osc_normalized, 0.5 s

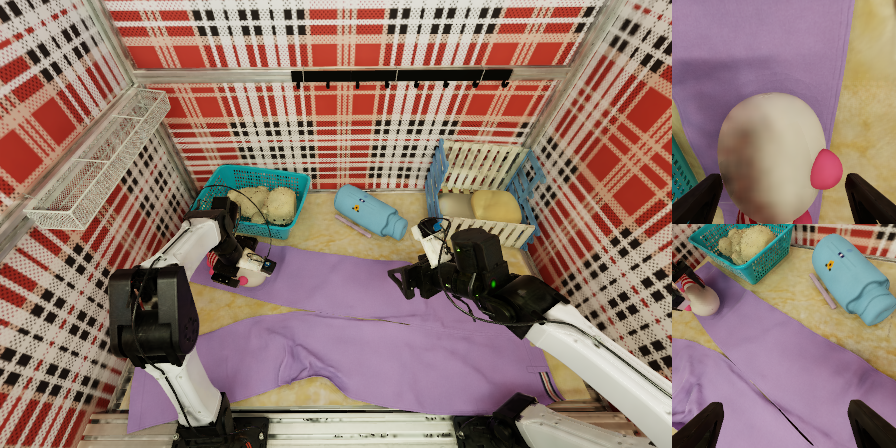R 292 -110 231, 60 51 -61, 51 -84 -20, 89. L 379 316 84, 14 -5 -99, -95 29 -14, 89. Camera -50 55 797, 64 0 -77, -1 -100 0

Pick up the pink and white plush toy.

[0.000, 0.000, 0.000, 0.000, 0.000, 0.000, -1.00, 0.018, -0.008, -0.106, -0.001, -0.010, -0.004, -1.00]
